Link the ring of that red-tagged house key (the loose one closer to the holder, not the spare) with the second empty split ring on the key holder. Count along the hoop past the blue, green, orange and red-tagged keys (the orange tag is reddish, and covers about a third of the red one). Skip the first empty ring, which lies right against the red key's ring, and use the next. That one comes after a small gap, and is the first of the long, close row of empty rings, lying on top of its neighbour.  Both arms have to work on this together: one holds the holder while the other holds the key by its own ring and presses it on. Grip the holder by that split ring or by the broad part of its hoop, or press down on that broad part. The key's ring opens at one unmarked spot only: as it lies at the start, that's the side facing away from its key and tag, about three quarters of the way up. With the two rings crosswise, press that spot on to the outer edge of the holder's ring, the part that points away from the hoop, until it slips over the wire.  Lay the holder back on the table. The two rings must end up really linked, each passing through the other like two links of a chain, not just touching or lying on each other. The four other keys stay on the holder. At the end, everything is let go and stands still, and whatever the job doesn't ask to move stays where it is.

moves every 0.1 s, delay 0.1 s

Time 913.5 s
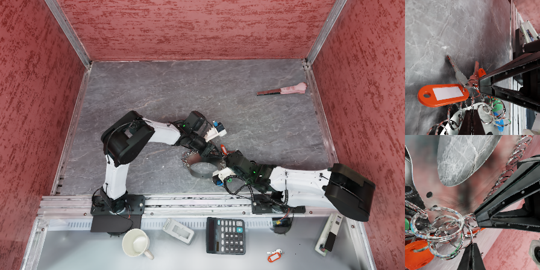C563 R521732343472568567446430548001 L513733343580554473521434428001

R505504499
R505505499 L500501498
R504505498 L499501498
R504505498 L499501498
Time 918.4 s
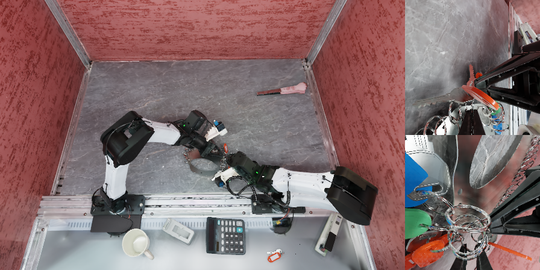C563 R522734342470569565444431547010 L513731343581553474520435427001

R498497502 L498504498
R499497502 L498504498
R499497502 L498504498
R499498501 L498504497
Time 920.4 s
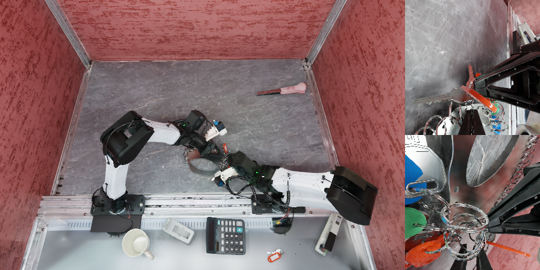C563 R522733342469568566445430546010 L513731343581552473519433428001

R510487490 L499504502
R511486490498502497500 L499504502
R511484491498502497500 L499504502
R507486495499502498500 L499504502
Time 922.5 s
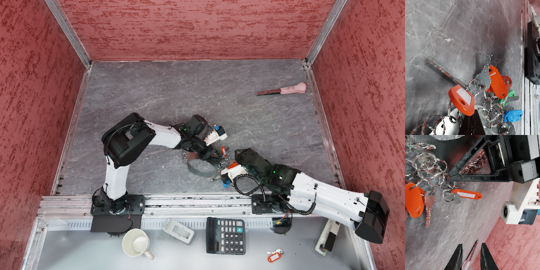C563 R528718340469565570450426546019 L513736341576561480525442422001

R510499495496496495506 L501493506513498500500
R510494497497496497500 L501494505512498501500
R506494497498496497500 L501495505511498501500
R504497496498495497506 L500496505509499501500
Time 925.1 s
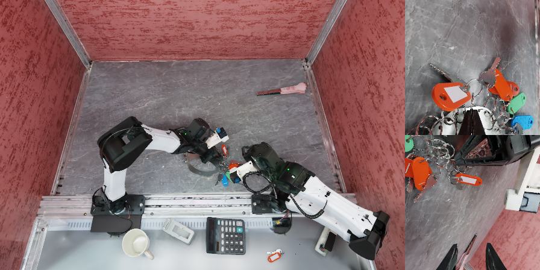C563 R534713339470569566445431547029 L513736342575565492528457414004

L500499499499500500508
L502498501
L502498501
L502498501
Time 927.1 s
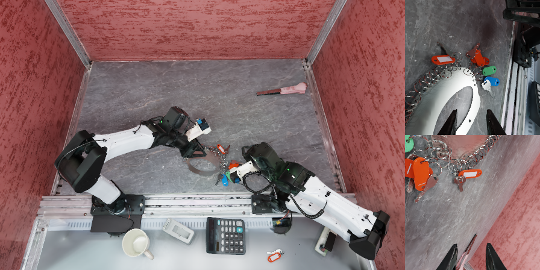C563 R534713339470569566445431547029 L495715339575566492529457414030

L502498502
L502498502
L502499502
L502499502
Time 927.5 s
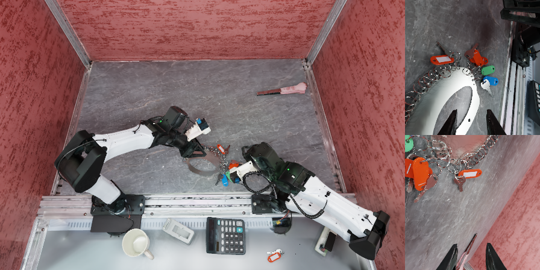C563 R534713339470568566445431547029 L495715339575565491527456414030

L502499502
L502499502
hold
hold
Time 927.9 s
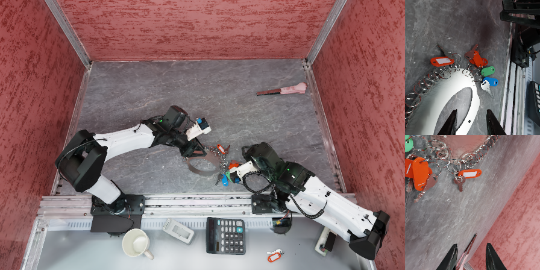C563 R534713339470568566445431547029 L495715340576565491527456414030

hold
hold
hold
hold
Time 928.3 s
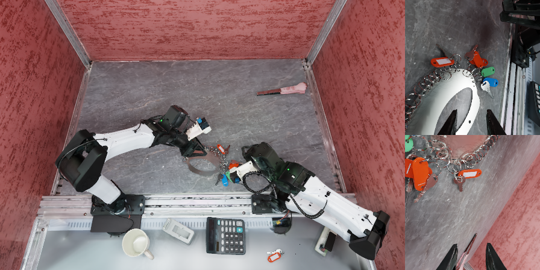C563 R534713339470568566445431547029 L495715340576565491527456414030

hold
hold
hold
hold
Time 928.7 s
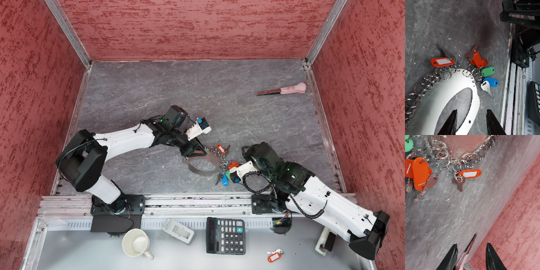C563 R534713339470568566445431547029 L495715340576565491527456414030

hold
hold
hold
hold
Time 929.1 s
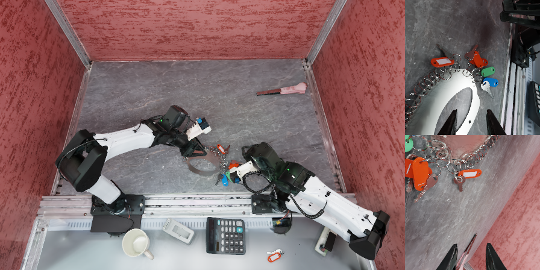C563 R534713339470568566445431547029 L495715340576565491527456414030

done
